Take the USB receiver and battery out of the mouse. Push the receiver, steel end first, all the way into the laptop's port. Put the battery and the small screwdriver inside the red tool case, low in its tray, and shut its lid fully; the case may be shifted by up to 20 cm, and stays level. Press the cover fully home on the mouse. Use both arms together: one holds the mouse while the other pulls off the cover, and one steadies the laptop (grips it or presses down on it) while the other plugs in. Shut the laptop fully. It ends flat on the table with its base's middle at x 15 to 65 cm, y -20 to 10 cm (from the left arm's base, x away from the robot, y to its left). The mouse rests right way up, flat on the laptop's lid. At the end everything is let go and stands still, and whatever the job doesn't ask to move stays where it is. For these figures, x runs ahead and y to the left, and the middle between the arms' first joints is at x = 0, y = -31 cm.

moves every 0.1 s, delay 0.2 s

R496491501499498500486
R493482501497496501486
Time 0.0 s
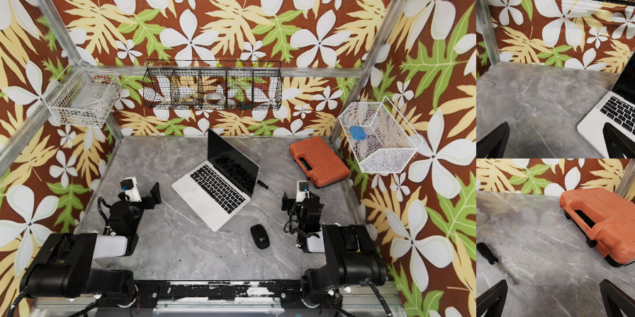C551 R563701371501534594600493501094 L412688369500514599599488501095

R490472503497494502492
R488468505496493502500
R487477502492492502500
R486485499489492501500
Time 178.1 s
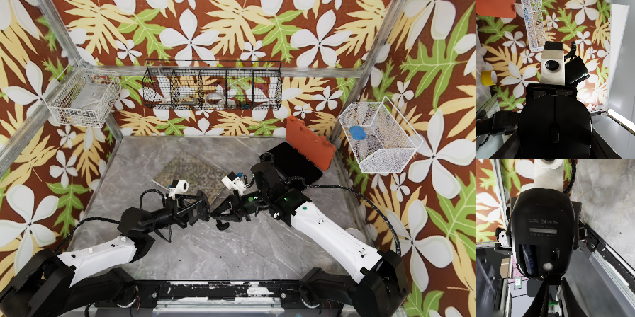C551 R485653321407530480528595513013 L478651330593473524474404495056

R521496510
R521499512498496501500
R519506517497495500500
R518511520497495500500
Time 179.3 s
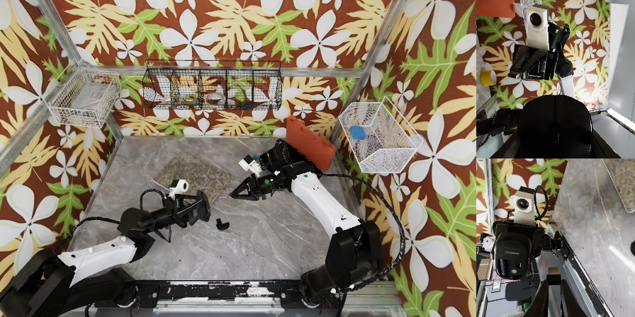C551 R497661343408537486532590531013 L478651329593473524474404494056

R499536529519499494500
R500532523514500495500
R500536525515500494500
R500536527517500494500
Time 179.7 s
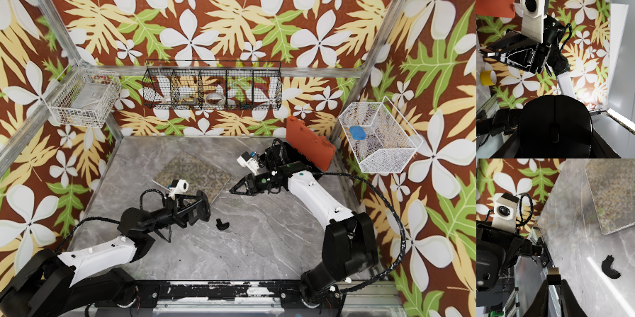C551 R497668351410543494535580549013 L478651329593473524474404494056

R500540533521500493500
R501544536523500492500
R502544536524500491500
R503541537525500490500
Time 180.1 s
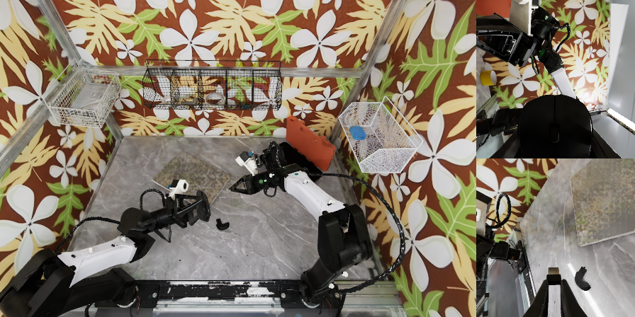C551 R496676358413548502539567563013 L478651329593473524474404494056

R504540536525500490500
R504539535525500490500
R505539534525501489500
R506538534525501489500
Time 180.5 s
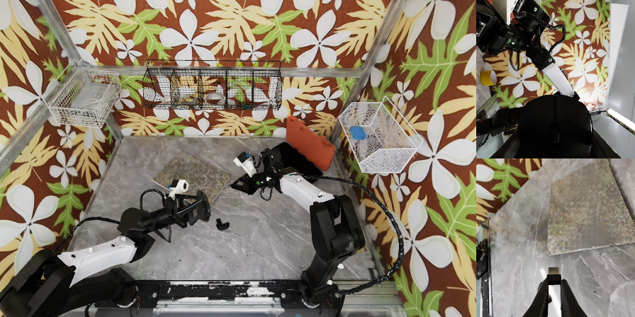C551 R497686368417554515544546577013 L478651329593473524474404494056

R506536533525501489500
R506536532524501490500
R504536527520501491500
R503537523517501492500
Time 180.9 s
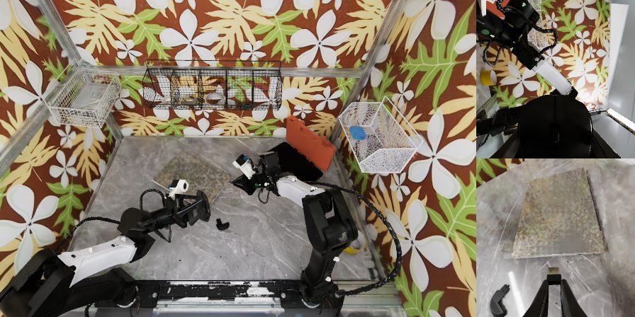C551 R498695378423556530548520585013 L478651329593473524474404494056

R500536517512500494500
R499536512508500496500
R498528507504500498500
R497527503
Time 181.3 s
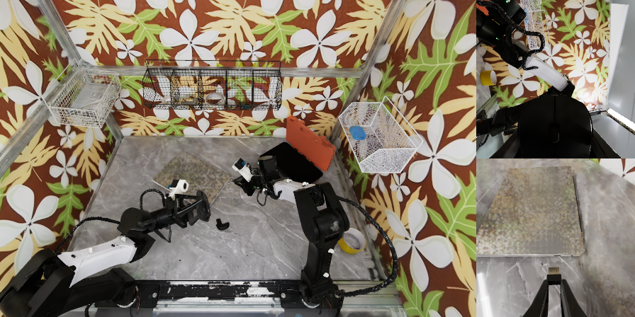C551 R499704385427556540549502587013 L478651329593473524474404494056

R496525500
R496526498
R496525496
R497523495
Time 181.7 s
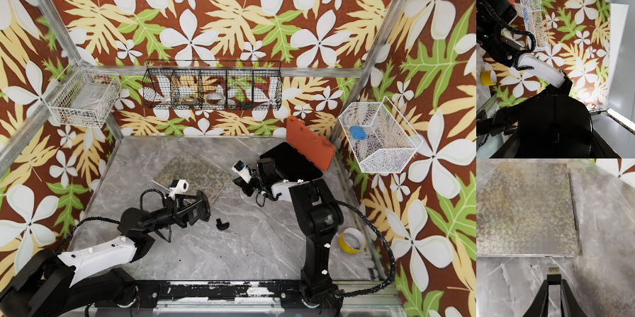C551 R499708387428555543550498587013 L478651329593473524474404494056

R497522495
R497524494497499499500
R497523493496499499500
R498524492496499499500
